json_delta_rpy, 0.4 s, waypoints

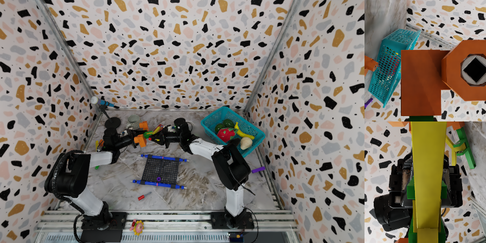R 347 97 208, 9 98 -20, -40 -15 -90, 14. L 404 147 174, 58 -81 -13, 41 15 90, 16. Camera -114 -55 889, 64 -1 -76, 0 -100 1

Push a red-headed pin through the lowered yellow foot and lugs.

{"right": {"position": {"x": 0.5, "y": -0.1, "z": -1.4}, "rotation": {"roll": -0.5, "pitch": -0.1, "yaw": 0.3}, "grip": 0.28}, "left": {"position": {"x": -1.1, "y": -0.5, "z": -1.2}, "rotation": {"roll": 0.0, "pitch": 0.4, "yaw": -0.4}, "grip": 0.00}}
